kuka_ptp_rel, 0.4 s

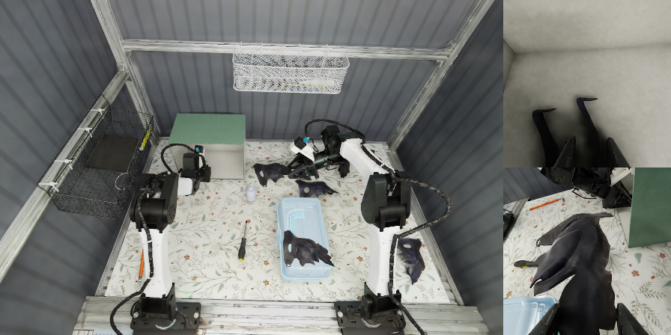R joints 7 129 112 -66 -61 -67, 433 -96 170, -6 88 -47, 97 -5 -24, 46. L joints -4 128 72 19 1 1, 564 262 21, 80 -7 -60, -10 -100 -1, 24. Camera -114 58 877, 62 -1 -78, -1 -100 1

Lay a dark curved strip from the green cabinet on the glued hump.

R: GRIP(35.2)
L: PTP_REL {A1 -0.25, A2 -0.01, A3 0.21, A4 -0.50, A5 -0.77, A6 -0.13}
L: GRIP(18.5)
